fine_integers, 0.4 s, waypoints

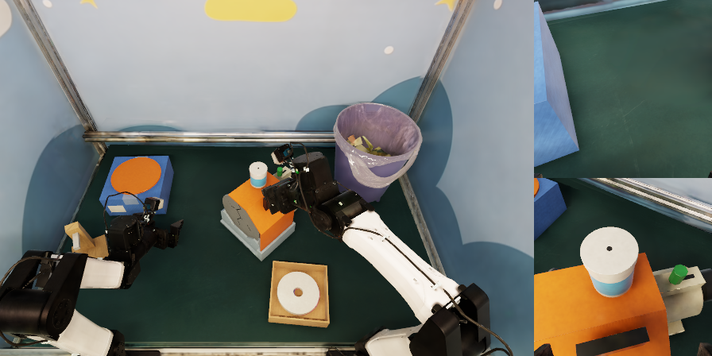R 358 -90 269, 71 42 -57, 52 -85 1, 84. L 377 247 79, 88 -27 -40, -30 -95 -3, 93. Camera -133 -43 882, 64 -2 -76, 0 -100 2
35814,-8958,26901,-24929,-7075,-13100,8414,37743,24746,7855,24782,-4159,16391,9340

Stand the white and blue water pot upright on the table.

36263,-7166,27649,-24653,-7200,-12996,8334,37744,24746,7857,24781,-4159,16391,9340
